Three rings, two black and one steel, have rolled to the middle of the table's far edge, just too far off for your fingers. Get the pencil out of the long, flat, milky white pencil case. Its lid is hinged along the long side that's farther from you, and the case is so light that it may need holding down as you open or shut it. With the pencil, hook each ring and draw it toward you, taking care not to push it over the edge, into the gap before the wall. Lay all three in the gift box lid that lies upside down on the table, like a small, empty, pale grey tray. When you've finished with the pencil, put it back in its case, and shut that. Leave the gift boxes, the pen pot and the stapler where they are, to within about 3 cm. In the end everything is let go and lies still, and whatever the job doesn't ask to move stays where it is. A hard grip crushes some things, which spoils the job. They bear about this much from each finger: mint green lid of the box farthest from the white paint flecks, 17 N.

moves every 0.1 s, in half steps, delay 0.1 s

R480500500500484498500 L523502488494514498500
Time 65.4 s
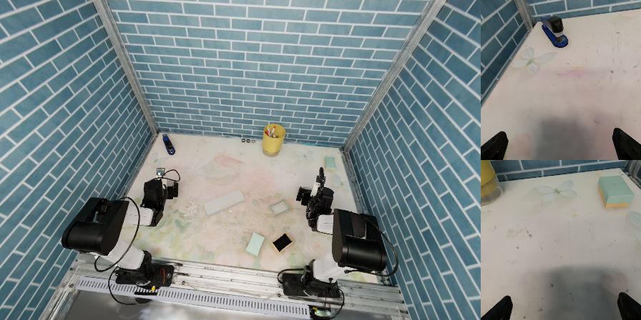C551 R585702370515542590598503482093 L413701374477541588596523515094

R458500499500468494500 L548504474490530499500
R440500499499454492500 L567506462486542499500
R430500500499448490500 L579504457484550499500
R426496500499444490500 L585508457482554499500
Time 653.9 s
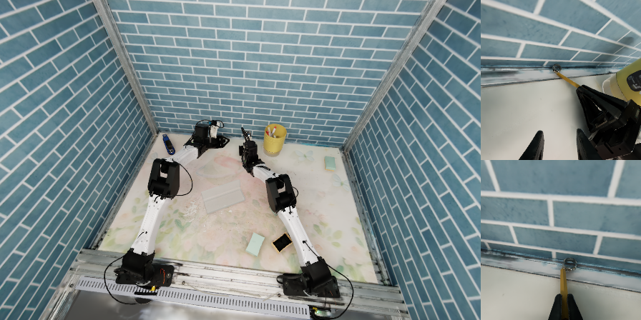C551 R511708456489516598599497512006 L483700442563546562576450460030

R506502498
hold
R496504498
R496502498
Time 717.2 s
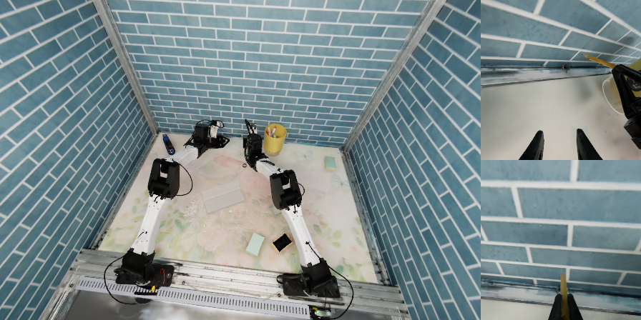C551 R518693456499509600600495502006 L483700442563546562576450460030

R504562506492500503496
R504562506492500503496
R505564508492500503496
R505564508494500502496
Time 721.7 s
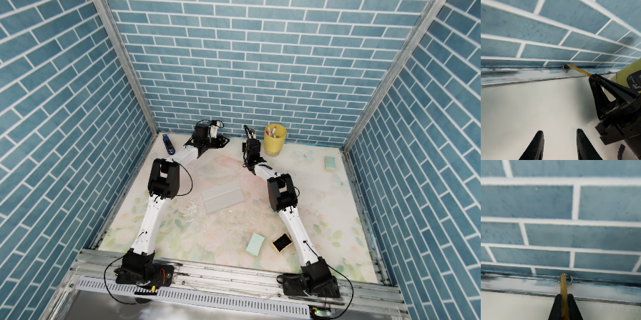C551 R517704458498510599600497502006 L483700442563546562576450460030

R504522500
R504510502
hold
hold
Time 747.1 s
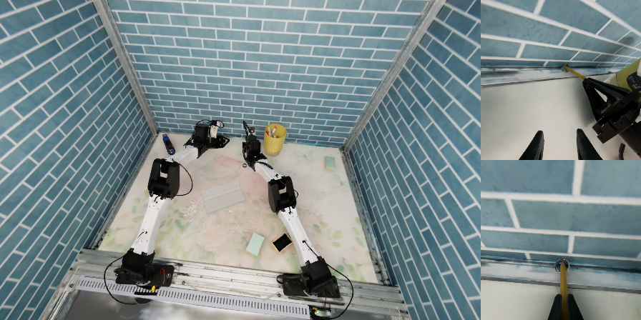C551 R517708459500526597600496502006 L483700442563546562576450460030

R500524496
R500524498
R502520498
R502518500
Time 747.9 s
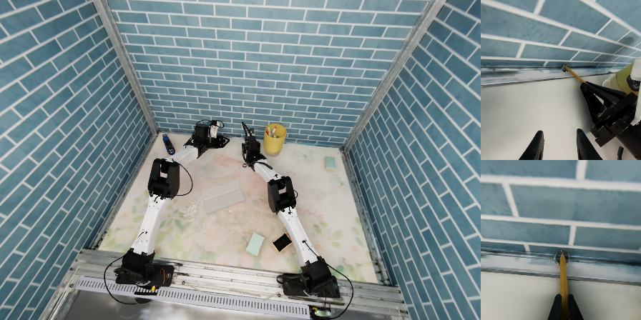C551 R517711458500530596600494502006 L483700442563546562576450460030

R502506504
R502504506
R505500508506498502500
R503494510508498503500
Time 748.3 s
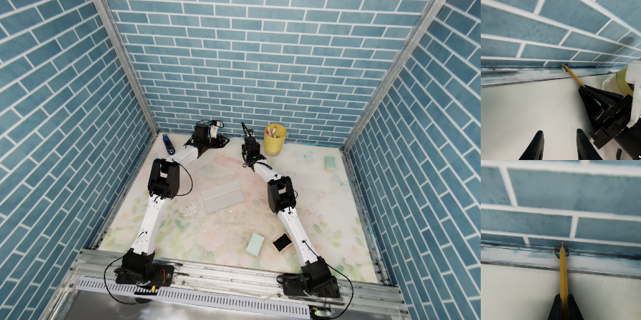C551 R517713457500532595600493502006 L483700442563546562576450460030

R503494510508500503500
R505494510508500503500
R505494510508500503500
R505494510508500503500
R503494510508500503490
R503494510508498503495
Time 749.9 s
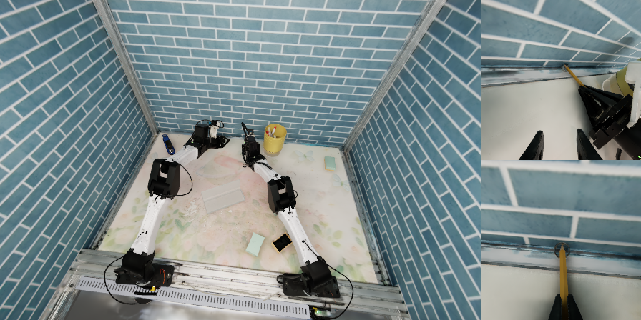C551 R517713457500532595600493502005 L483700442563546562576450460030

R495482510512498505496
R495482510512498505496
R495482510512498505496
R495482510512498505496
R495482510512498505496
R495482510512498505496
R495482510512498505496
R495482510512498505496
R495482510512498505496
R497482510512498505496
R495482510512498505496
R495482510512498505496
R495482510512498505496
R495482510512498505496
R497476510513498509496
R497472510513498511496
R497466508513498511496
R497458508513498511496
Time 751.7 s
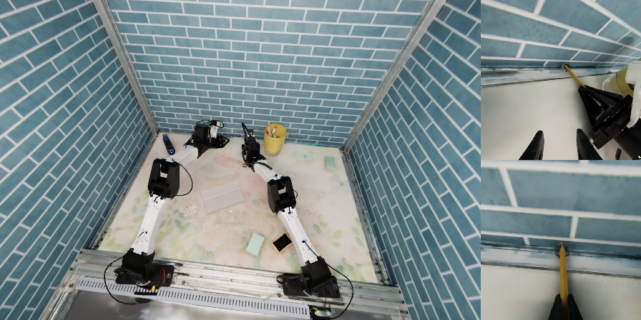C551 R517713457500532595600494502005 L483700442563546562576450460030

R497452508513498509496
R497444508513498507496
R497440508515498507496
R497432508517498507496
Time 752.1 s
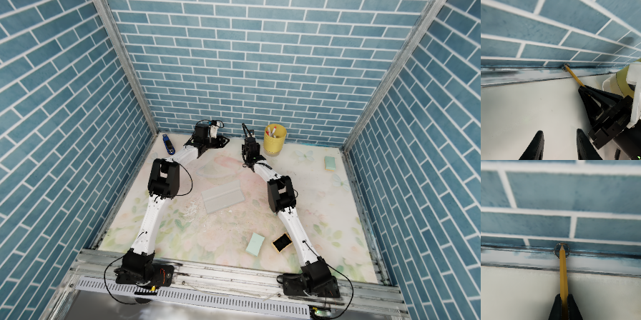C551 R517713457500531595600496501005 L483700442563546562576450460030

R497428508518498505496
R496424506520498504496
R496418506520498504496
R496414506522498504496
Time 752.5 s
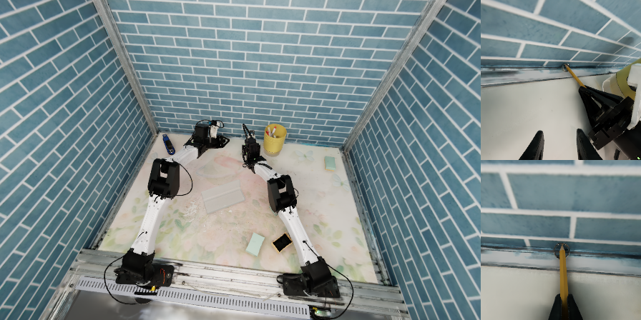C551 R517713456499529596600497502005 L483700442563546562576450460030

R497410508524498504496
R497406510526498504496
R497402510528500502496
R497400510530500502496
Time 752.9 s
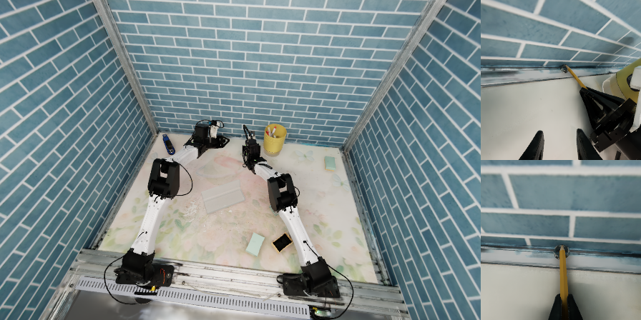C551 R517713456499527596600498502005 L483700442563546562576450460030

R497398510530500502496
R495396510530498502496
R495396510530498502496
R495394510530500502496
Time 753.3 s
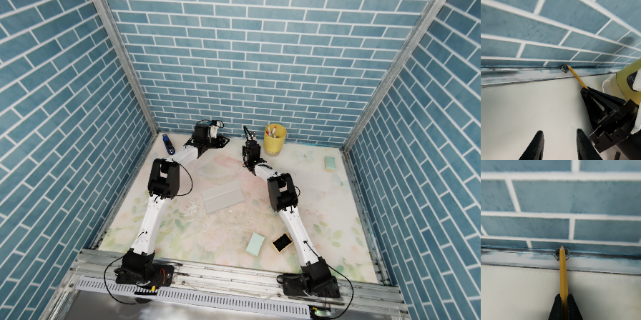C551 R517712455498524597600498502005 L483700442563546562576450460030

R495394510530500502496
R497394510530500502496
R497396512528500500496
R497398512526500500496
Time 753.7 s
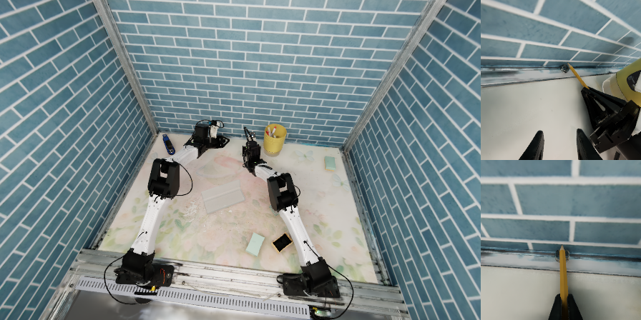C551 R517712455498521598600498502005 L483700442563546562576450460030

R497398510526500500496
R497398510526500500496
R497400512524500502496
R497402512524502504496
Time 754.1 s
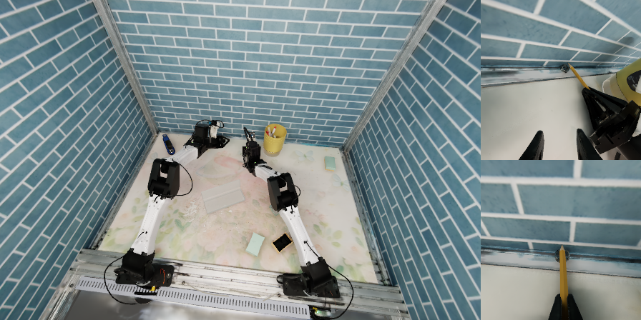C551 R517711455498521598600496503005 L483700442563546562576450460030

R497404514525502508496
R497406514523502510496
R499412514523502510496
R497430510519502509496
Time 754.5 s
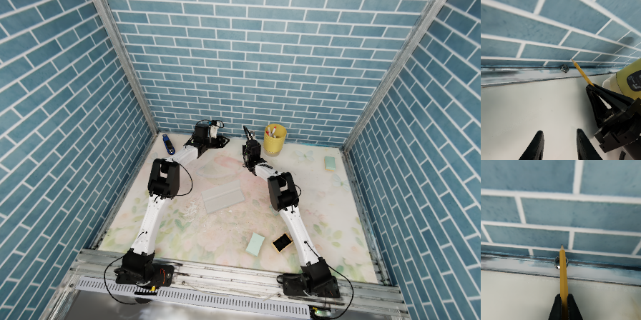C551 R517707455498518598600495503005 L483700442563546562576450460030

R497456508515500507496
R498482504508500505496
hold
R498506500
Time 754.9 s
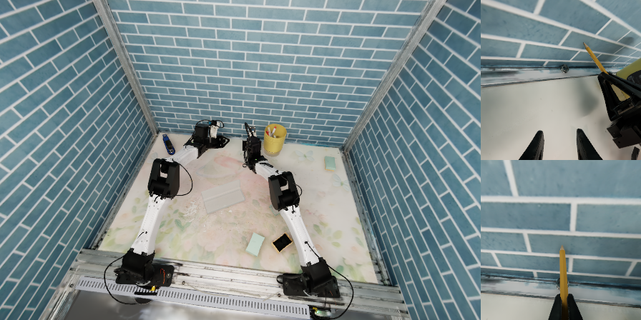C551 R517699456498510599600497502005 L483700442563546562576450460030

R498506500
R498506500
R498504500
R500504500
R500506500
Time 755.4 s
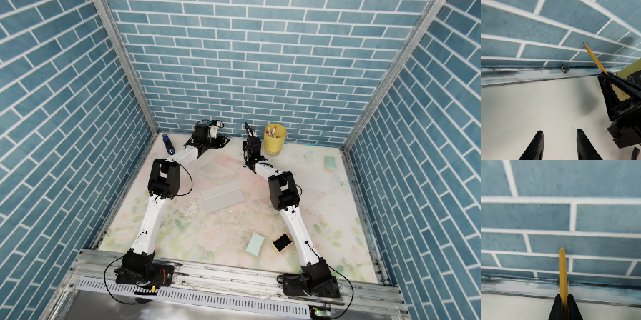C551 R517699456498510599600498502005 L483700442563546562576450460030

R500504500
R498504500
R498504500
R498502502500500498509
R500498502502500496500
R500492504
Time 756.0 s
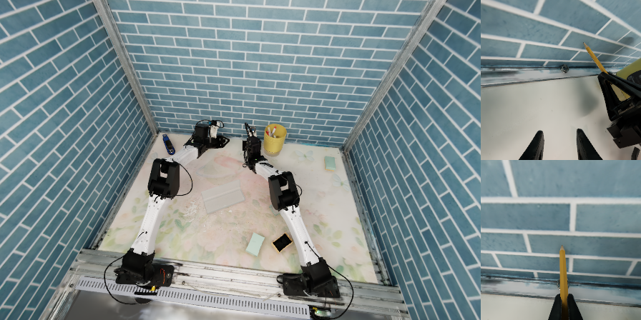C551 R517699456498510599600498502006 L483700442563546562576450460030

R500486504
R500480504
R500476506
R500470506
R499464508
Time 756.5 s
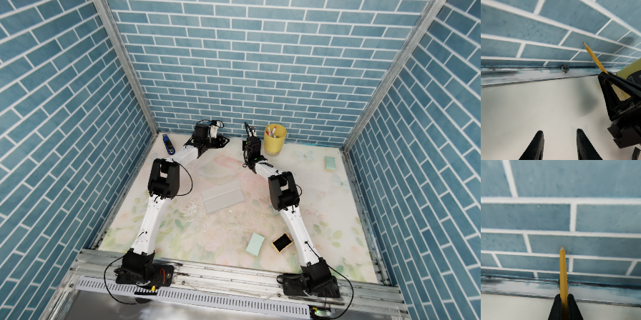C551 R517699457499511599600498502006 L483700442563546562576450460030

R499460508
R501460510
R503458510
R503458512506498498500
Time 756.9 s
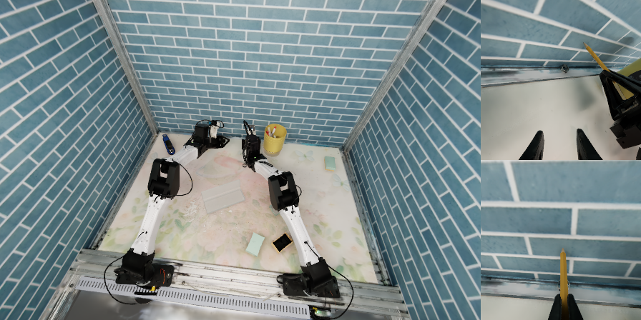C551 R516697457500512599600497501006 L483700442563546562576450460030

R503458514506496498500
R503460514506496498500
R503468512506496498500
R505480510506496498500
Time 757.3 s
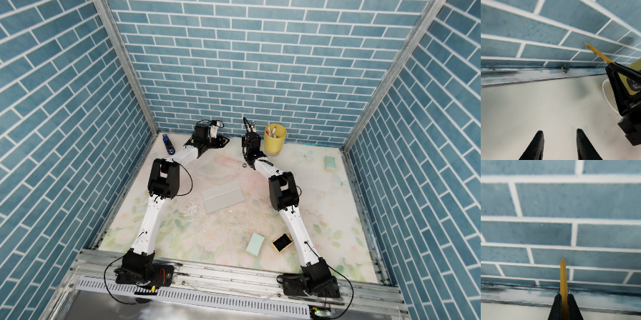C551 R516692458500512599600497500006 L483700442563546562576450460030

R505496508
R506506505
R506506505
R506506505
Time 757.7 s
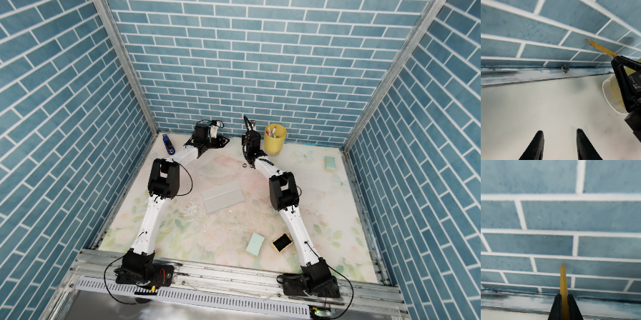C551 R516690458499510600600498501006 L483700442563546562576450460030

R506508505
R506510504
R506512502
R506514502
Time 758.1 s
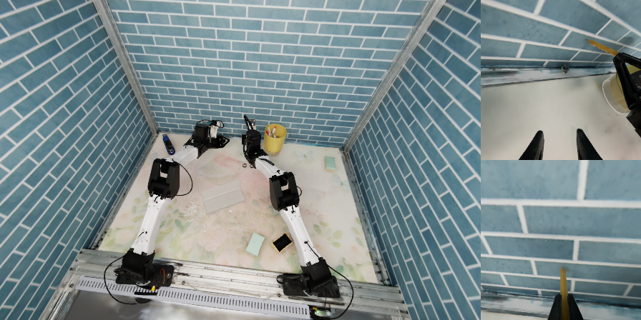C551 R516689459498509600600497502006 L483700442563546562576450460030

R504516500
R504516500
R504516500
R504516500
R504516500
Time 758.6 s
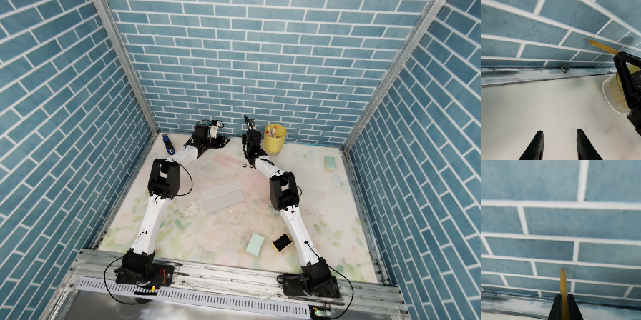C551 R516689459498508600600496503006 L483700442563546562576450460030

R504516494494502500490
R503514490
R503516486494502498500
R503514482490500499500
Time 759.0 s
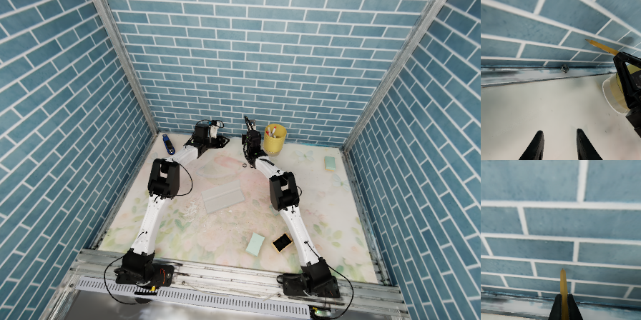C551 R516689459498507600600497503006 L483700442563546562576450460030

R500512478488500497500
R494484478492500501496
R484454479
R480434482502498504496
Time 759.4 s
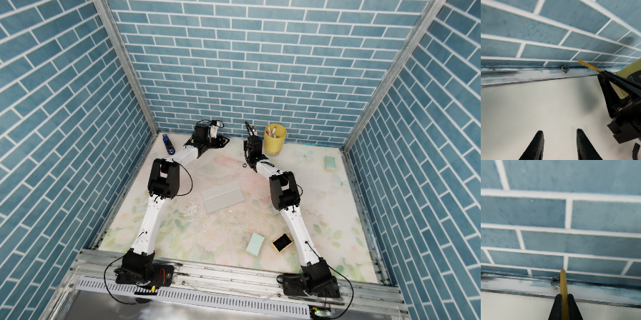C551 R519700457499514599600494502006 L483700442563546562576450460030

R481426486504498504496
R481432488504498504496
R479440488
R479448488
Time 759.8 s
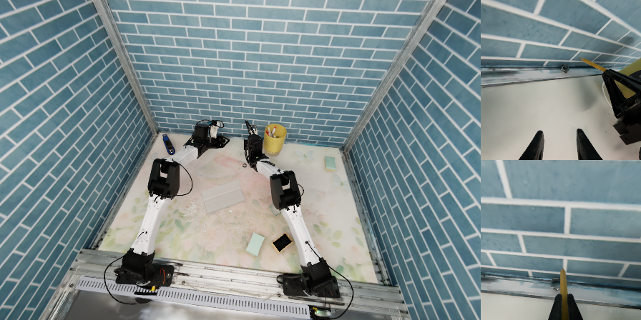C551 R519698457499514599600495502006 L483700442563546562576450460030

R479450488
R479450488
R487452489
R489464491
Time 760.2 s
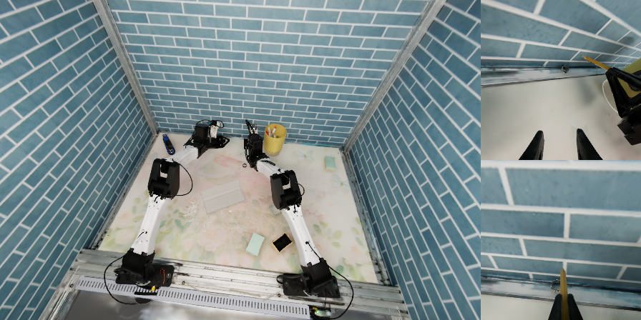C551 R519694456499513599600495502006 L483700442563546562576450460030

R489484493
R490508495
R492526497494500500496
R498526498
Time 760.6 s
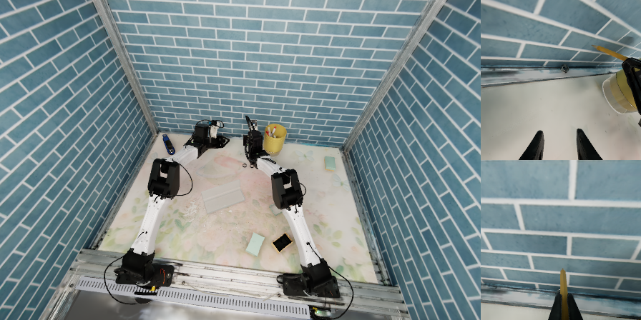C551 R518688456498510599600496502006 L483700442563546562576450460030

R502520500
R504518502
R504516502
R504516502
R504516502
R502516502
R502516502
R502520502496502498496
R502526500494502498496
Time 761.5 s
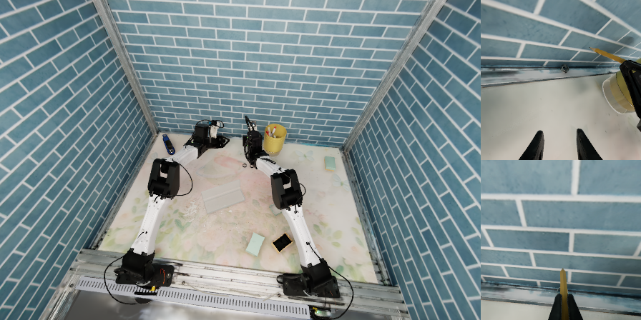C551 R517689455498512599600497502006 L483700442563546562576450460030

R502532502492500499496
R500530502492500499496
R500528504492500501496
R500524506494500500496
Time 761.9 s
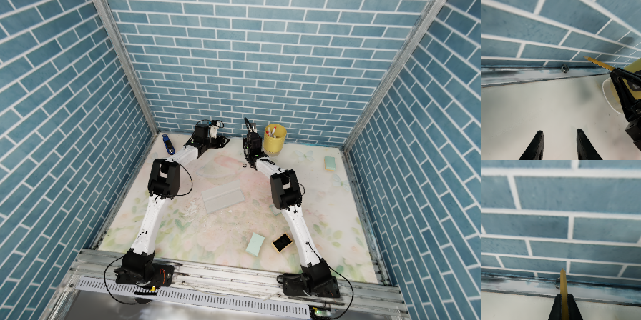C551 R517695455499516599600496502006 L483700442563546562576450460030

R501518508496500502496
R501512510496500502496
R501510510
R499508510
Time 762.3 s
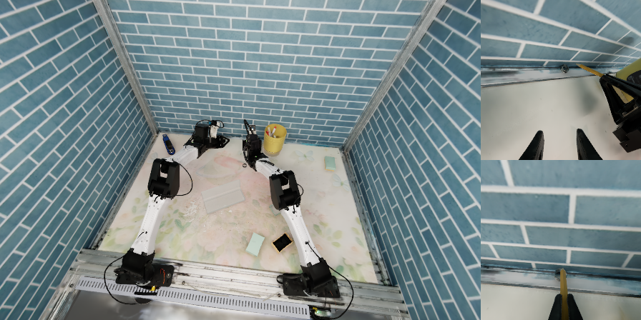C551 R517700455499520598600496502006 L483700442563546562576450460030

R499504508
R499504510
R501502510
R501498512
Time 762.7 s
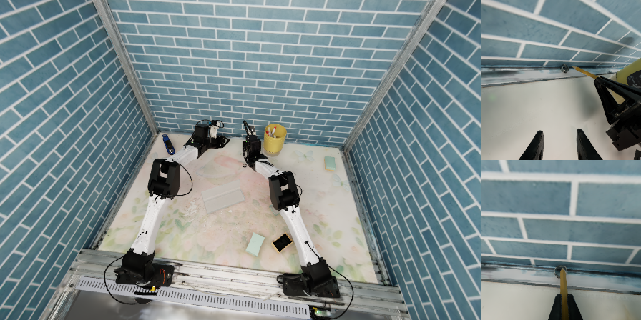C551 R517702456499521598600496502006 L483700442563546562576450460030

R499498510
R497496510
R497496508
R499494508
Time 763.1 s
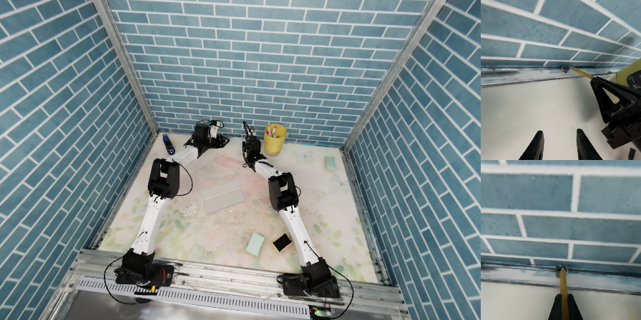C551 R517704457499521598600496501006 L483700442563546562576450460030

R498492506
R498488506
R498488506
R498488506
R496488506
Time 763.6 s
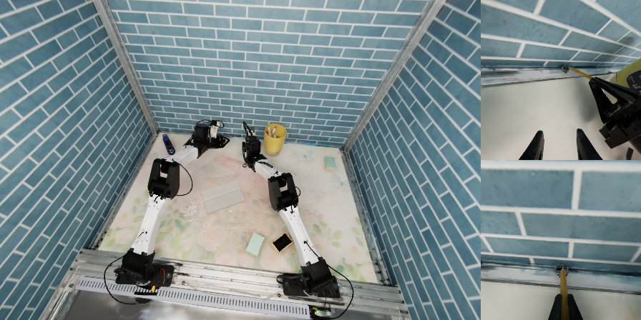C551 R517704457499521598600496502006 L483700442563546562576450460030

R498490504
R500494502
hold
hold
